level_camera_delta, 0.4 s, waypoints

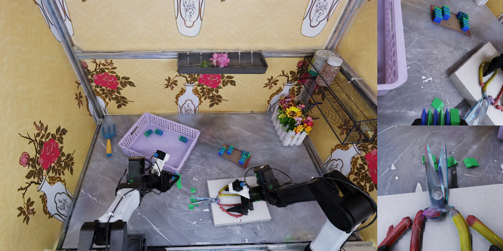R 165 870 365, -87 49 2, 2 0 100, 84. L -64 784 426, 73 50 47, 68 -48 -55, 31. Camera 910, 0 74 67, 100 0 0

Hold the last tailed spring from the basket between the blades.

R500500500500500500501 L509552453558551491495
